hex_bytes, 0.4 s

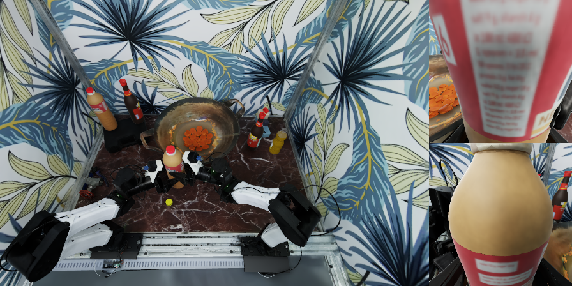R -125 651 364, -96 -1 27, 27 1 96, 66. L -136 703 364, 90 3 43, 43 -2 -90, 67. Camera 902, 3 81 59, 100 -4 0

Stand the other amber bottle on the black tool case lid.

7F98048037EF8087F50007F67F68027F88017FDB90
